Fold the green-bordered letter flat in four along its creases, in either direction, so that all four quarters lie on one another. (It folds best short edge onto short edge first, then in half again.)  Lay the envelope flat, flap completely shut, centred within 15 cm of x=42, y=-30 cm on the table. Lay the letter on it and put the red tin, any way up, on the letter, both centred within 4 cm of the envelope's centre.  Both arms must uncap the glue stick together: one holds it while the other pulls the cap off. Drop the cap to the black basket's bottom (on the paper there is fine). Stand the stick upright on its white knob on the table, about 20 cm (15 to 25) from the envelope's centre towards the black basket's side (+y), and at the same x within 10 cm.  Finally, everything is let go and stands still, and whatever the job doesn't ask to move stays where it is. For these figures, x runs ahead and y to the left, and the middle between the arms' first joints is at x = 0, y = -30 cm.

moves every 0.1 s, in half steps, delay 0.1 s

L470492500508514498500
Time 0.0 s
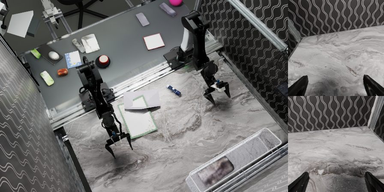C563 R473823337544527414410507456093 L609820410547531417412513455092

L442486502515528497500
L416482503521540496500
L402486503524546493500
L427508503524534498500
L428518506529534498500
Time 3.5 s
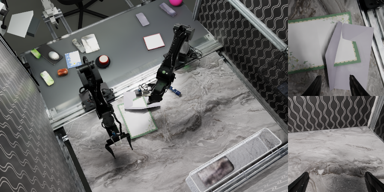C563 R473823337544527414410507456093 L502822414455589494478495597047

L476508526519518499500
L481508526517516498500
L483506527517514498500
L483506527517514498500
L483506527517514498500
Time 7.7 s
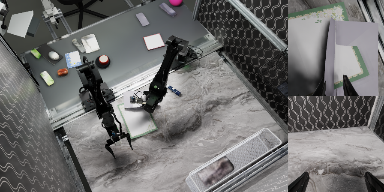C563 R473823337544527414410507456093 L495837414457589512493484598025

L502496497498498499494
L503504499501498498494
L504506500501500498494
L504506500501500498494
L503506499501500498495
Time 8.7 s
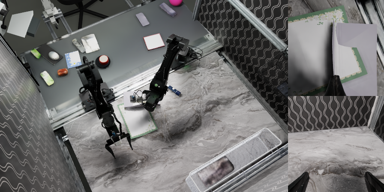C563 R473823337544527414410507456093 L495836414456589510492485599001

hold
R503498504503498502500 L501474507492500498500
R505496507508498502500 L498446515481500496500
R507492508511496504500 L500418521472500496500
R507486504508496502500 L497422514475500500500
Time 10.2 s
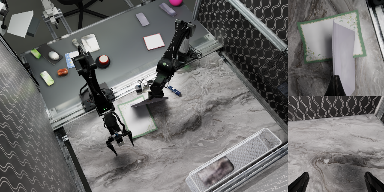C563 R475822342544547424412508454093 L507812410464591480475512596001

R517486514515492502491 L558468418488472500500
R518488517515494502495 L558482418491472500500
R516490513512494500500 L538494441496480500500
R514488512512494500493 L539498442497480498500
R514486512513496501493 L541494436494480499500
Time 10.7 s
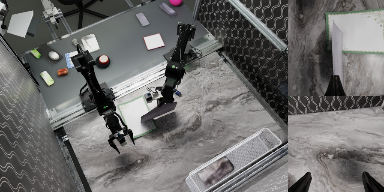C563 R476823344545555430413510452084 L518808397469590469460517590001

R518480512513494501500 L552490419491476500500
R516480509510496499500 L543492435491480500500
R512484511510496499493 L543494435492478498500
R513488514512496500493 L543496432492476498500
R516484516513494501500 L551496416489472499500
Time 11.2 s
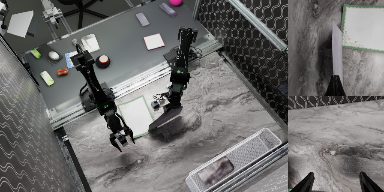C563 R478823346544561435413511451074 L527808387474590464450519584001

R517478510508494498500 L544498433491478500500
R516480512510494499494 L547502432490472497500
R516484516514494499494 L545502424488468498500
R518484517514494499500 L542500425488470498500
R520484518518492501493 L545512427485466494500
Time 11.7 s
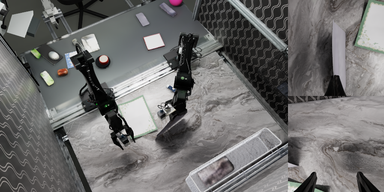C563 R479822348544567440414512450067 L535810377483590459438522575001

R520490522521492503493 L544520433483464493500
R519492527525492505490 L542530437479472488500
R520500530527492506493 L545542436476482486500
R518506533528492507490 L543554444478488486500
R517508535530492508493 L541558447479492484500
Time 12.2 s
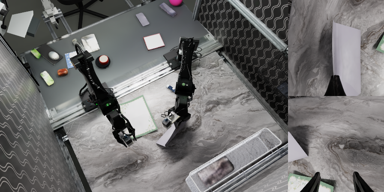C563 R482820351545573449416515448053 L542816369494588452429530564001

R517504535530492508490 L532554451478496486500
R518502533528492507493 L525550455477498485500
R515504534530492508490 L519548458477498485500
R514504536530492508493 L518546460476498486500
R514506536530492508490 L513544461476500486500
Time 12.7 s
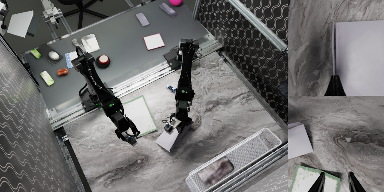C563 R485820354542582461417518447038 L547828366503585447431540561001

R515504538531492506493 L508538465477500487500
R515504538531492506490 L503526465478500490500
R515504538533492507493 L502516467482498492500
R514504540532492509491 L500512470482498495500
R515504543532492509494 L499514474486500497500
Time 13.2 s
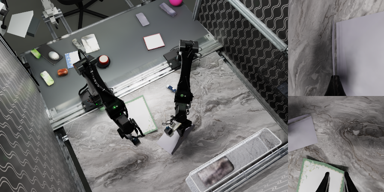C563 R488821358540588475419522446023 L550835364508581442433547558001

R512504544532492509492 L492522486496500507519
R512504544532492509495 L486526492506500517519
R511506543532492509495 L479522497515500527530
R512506544534492510500 L472514501520500534519
R510506544534492510500 L476506498521498537511
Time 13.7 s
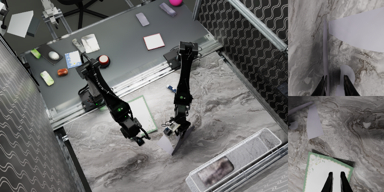C563 R491821362536593489420525445013 L547840365503584446432541560032

R511504545535492508500 L482504499522496538500
R509504546535492508500 L485512503525496537500
R509504546534492510500 L483518506527498538500
R509504546534492510500 L483520509529500539500
R509504549535492511500 L484518507529500539500
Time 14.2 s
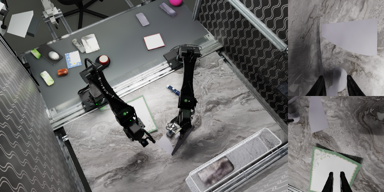C563 R494823366532595504421529446012 L545840365486590458425518563039

R508506548534492510500 L485524506524500534508
R504504546532492509500 L485528506519500527508
R501504544530492508500 L484530507515500522500
R501504539530492508500 L487522502509500517500
R502506538530492508500 L491512495505500512500
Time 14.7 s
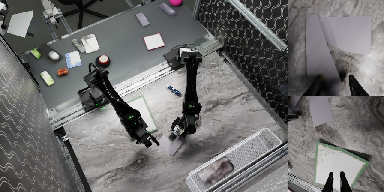C563 R496824369528595516421532448012 L544844367473592471423498564046

R502506538527492508500 L494504490500498509500
R500506541527490508500 L496506491501498507500
R500506541528490507500 L497506489499498506500
R499504538527490506500 L497506489499500506500
R497500535522492505500 L499506490
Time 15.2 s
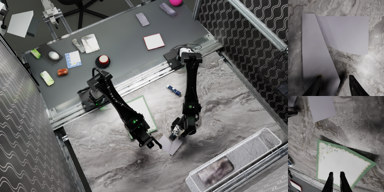C563 R498827371524594526421534449012 L543845367471591472423495564046

R494496531519494504500 L498506492
R495492529517496503500 L497506496
R496494528515496502500 L499506497
R495494525514496503500 L499506497
R495496522512496502500 L498506499
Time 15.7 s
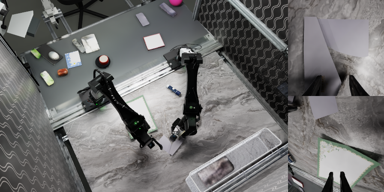C563 R498827372523593530422536449012 L543845367469591471423493563046

R495498518510498503500 L500506500
R495498513507498504500 L500506500
R497500505 L499506502
R499500502 L501506503
L501506503
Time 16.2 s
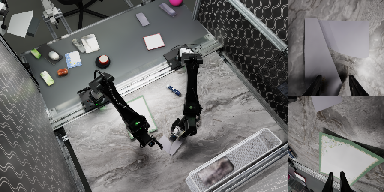C563 R498826375521591535422537449012 L543845366469590471423494564046

L501506503
L501506503
L501506503
L499490502
L500476500
R501504498 L491462525501504498500
R500506500 L480448548499510497500
R500508500 L473436572498514495500
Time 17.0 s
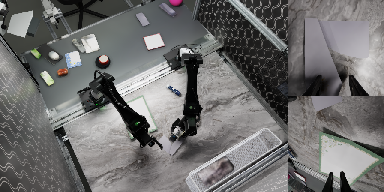C563 R498826375521591535422537450012 L543845366468590471423494564046

R500510500 L464430590497516494505
R499512502 L455424589492518493505
R499516502 L453420579488518493500
R498516503 L471422543482514495500
R495518504 L471426536481512496507
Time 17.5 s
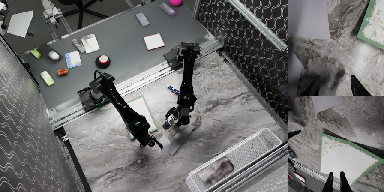C563 R498826375521591535422537449012 L535842385468592479429492570050

R494518506 L465432542482512495507
R494520506 L456436562485514494500
R495518504 L462436543484512496500
R495518504 L458436538481512496507
R495518504 L457440540481510496507
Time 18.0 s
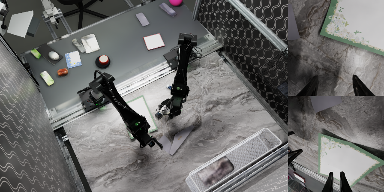C563 R498828375521591535423537449012 L527838395468593480436495577058

R494520506 L451446555484512496500
R494518506 L460446539485508498500
R494522506 L455446532485508498507
R495524504 L452450533485508498507
R494528506 L443454544486508497500
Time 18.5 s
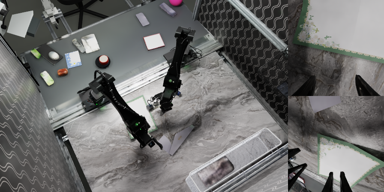C563 R498829375521591535423537449012 L517837404468593480443499582068

R495526504 L454452536485506498500
R495526504 L451454530485506498500
R497528505 L447456525484506500500
R495530504 L437460531485508498500
R495526504 L451460526487506499500
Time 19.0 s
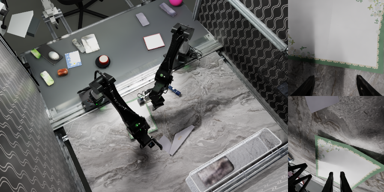C563 R498831375521591534423537449012 L506837413469593480450502587070

R495526504 L447462521487506499500
R495526504 L441466515487506499500
R494530506 L429470513487506499500
R495526504 L442470506487506502500
R495528504 L438484495487506502500
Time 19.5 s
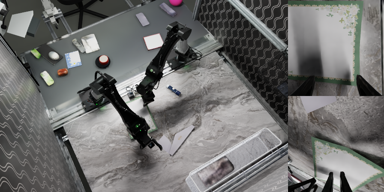C563 R498834375521591535423537449012 L493837420470593481459505591070

R497526505 L441494490488506500500
R494528506 L435498484487506499500
R494526506 L440492489487506502500
R495532504 L460486489486502504500
R495536504 L480482482487498507500
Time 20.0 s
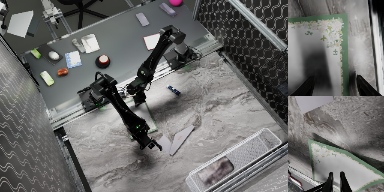C563 R498837375521591534423537449012 L483844422471594482465507593070

R495540504 L488484480488496505500
R495538504 L494492483491498504500
R495532504 L499498490494498503500
R495528504 L500498491495498502500
R495528504 L503496495495498502500
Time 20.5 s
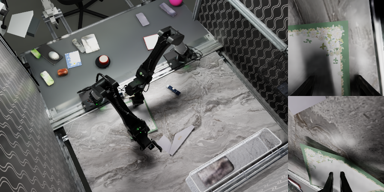C563 R498841376521591535423537449012 L480846420469593480465509593070

R495530504 L505500498
R495526504 L507502499
R496526507 L513506505
R496526507 L519512511
R495526509 L523514513
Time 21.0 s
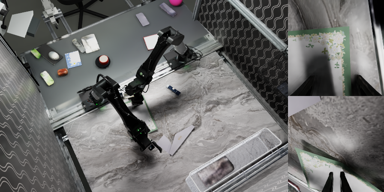C563 R498844375521591534423537449012 L478845419466591478465510593070

R495522509 L523514515500498491500
R495518509 L526514515501498489500
R496514507 L528514516503498490500
R493514508 L529514514504498489500
R493514508 L528514516504498489500
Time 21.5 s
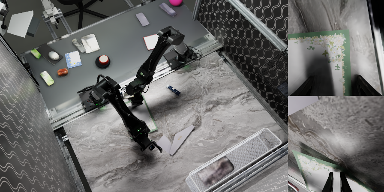C563 R498845375521592534423537448012 L478845419463590476465510593070

R493514508 L530514517504498489500
R493512508 L530514517504498489500
R492512509 L528514516504498489500
R492512509 L528514516505498487500
R492510509 L528514516505498487500
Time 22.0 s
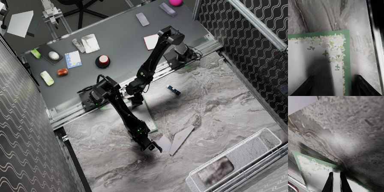C563 R498846375522592534423537448012 L478845419463590476465510593070

R491510509 L528514516505498487500
R491510509 L528514516505498487500
R492510509 L528514516505498487500
R498520508 L536520506505496487500
R503528506 L540526497505496487500
R503528506 L544524490505496487500
R503528506 L546524482505496487500
R503528506 L545520477503496486500
R502528505 L540516477502498485500
R502528505 L535512478501498482500
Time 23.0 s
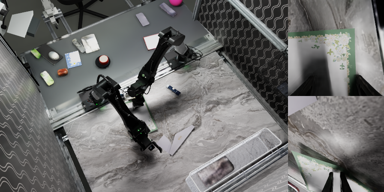C563 R498846375522591534422537449012 L479846417461589478464508593070

R502528505 L530506480499498481500
R502528505 L528500479498496483500
R502528505 L526496478497496485500
R502528505 L525492480494494485500
R502528505 L525486480493494487500
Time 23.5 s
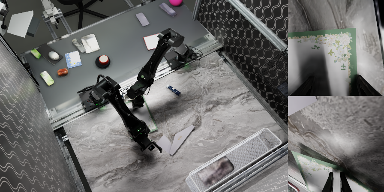C563 R498846375522591534422537449012 L479846417463591481465506594070

R502528505 L524478481493494487500
R502528505 L524470481492494489500
R502528505 L522462480492496489500
R502528505 L518454480491496492500
R502528505 L513450480490496494500
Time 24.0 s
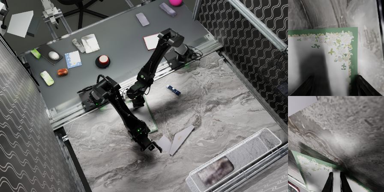C563 R498846376522591534422538450012 L481846417467593482465506593070

R500528504 L509444480489496499500
R500528504 L505444480489496499500
R500528504 L502442480488498500500
R500528504 L499442481487498502500
R500528504 L494440483486498504500
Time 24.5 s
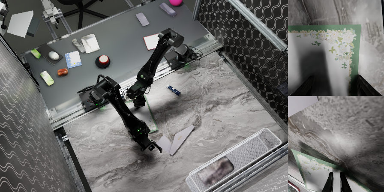C563 R499846376522591535422538450012 L483846418471594483465506593070

R500528504 L491440488485498506500
R500528504 L489438491485498506500
R500528504 L490438494485498506500
R500528504 L488440500487498507500
R500528504 L487446507485498506500
R500528504 L485452510484498505500
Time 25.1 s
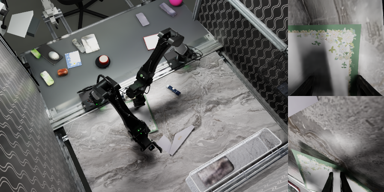C563 R499846376522591535422538450012 L483846418472594482464508593070

R500528504 L485466503479498504500
R500528504 L487480495479498504500
R500528504 L493486484479498504500
R500528504 L500494479483498502500
R500528504 L507494472487498499500
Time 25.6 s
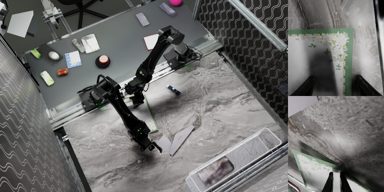C563 R499846376522591535422538450012 L481845419471592475465514593070

R500528504 L515494465490498497500
R500528504 L517488466490498497500
R500528504 L517482466490498494500
R500528504 L515482469490498494500
R500528504 L512476475490498494500
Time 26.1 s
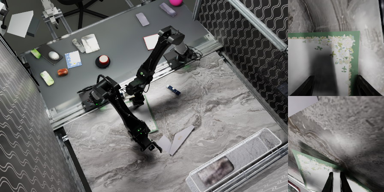C563 R499846376522591535422538450012 L481845417469591473465516592070

R500528504 L512468475488498493500
R500528504 L512464475488496493500
R500528504 L512458475486496492500
R500528504 L510452474485496494500
R500528504 L508450473484496496500
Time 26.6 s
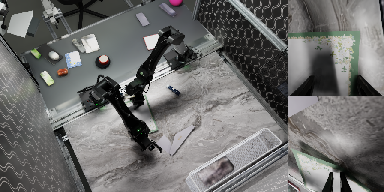C563 R499846376523591535422538450012 L481845418471592473466516593070

R498528503 L507450472483496497500
R498528503 L505450471483496497500
R498528503 L505450471483496497500
R498528503 L505450471485496498500
R498528503 L505450471484496500500
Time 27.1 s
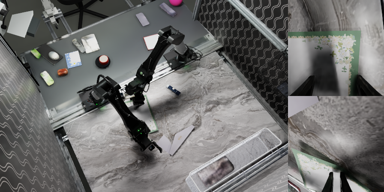C563 R499846376523591535422538450012 L482845418473592473466517593070

R498528503 L500450470483496502500
R497528505 L498452471484496505500
R497528505 L494456469484496505500
R497528505 L493468471485496506500
R497528505 L494480474488496505500
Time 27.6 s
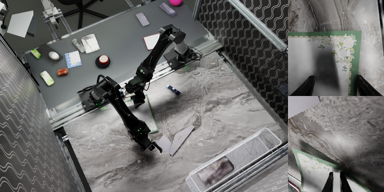C563 R499846376523591535423539450012 L483841417474592471467519592070

R495528504 L497492477491496504500
R494528506502498505500 L498494478492496502500
R494528506502496505500 L497496480492496502500
R494528506502496505500 L498496483495498502500
R494528506502498505500 L502498485495498502500
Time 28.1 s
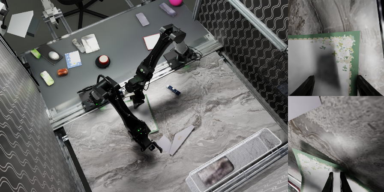C563 R499846375524591534423539450012 L482839416473591469466521592071

R492528507501496507500 L504500489
R491528509502496508500 L505504491
R490528510502496508500 L507506495
R488528509502498508500 L508508498
R488528509502498508500 L509508500
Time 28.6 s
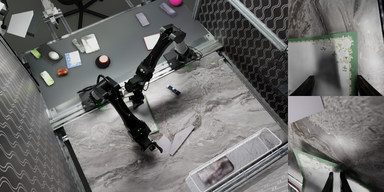C563 R500846375525591534423540450012 L481838414471590466466523591071

R487528511502496508500 L510508503
R487528511503496511500 L510510503
R487528511503496511500 L510510503
R486528513503498511500 L507508504
R487528511503498511500 L506510506
R484528512503498511500 L506510506
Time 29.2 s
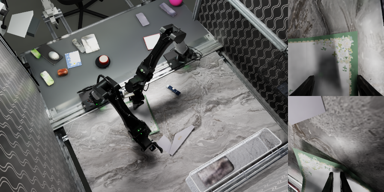C563 R501846375526591533424540449012 L481838414472589465465524591071

R483528514503498511500 L505508507
R483528514503496511500 L505508507
R483528514505496512500 L505508507
R483528514505498512500 L504510509
R491528511505496512500 L519490490502500497495
R503528506503496511500 L534472471498500495495
R501528507503498511500 L532470472497500496494
R496530511505498512500 L521450471497500498494
R489528515505498512500 L489442499503508504494
